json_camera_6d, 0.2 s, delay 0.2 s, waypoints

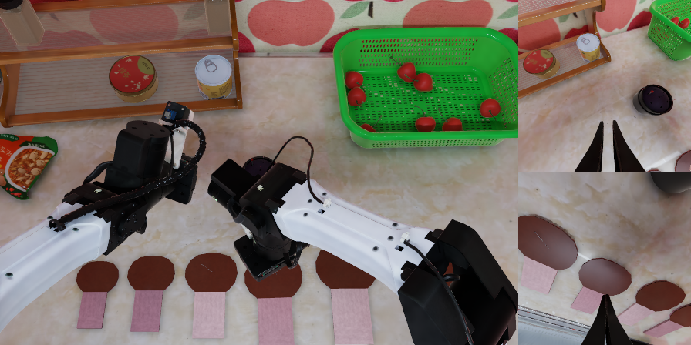R 21 150 814, 1 50 87, 85 -47 25, 0. L -127 -22 828, 27 -31 91, 94 31 -17, 12. Camera 848, 0 -48 -88
{"right": {"position": [0.021, 0.150, 0.814], "rotation": [-0.531, -0.732, 0.427, 0.847, -0.467, 0.253], "gripper": 0.000}, "left": {"position": [-0.127, -0.022, 0.828], "rotation": [0.228, -0.901, -0.369, 0.937, 0.307, -0.170], "gripper": 0.012}}

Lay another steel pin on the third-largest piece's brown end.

{"right": {"position": [0.019, 0.162, 0.840], "rotation": [-0.533, -0.731, 0.426, 0.846, -0.469, 0.254], "gripper": 0.000}, "left": {"position": [-0.127, -0.021, 0.827], "rotation": [0.219, -0.904, -0.367, 0.938, 0.299, -0.177], "gripper": 0.012}}
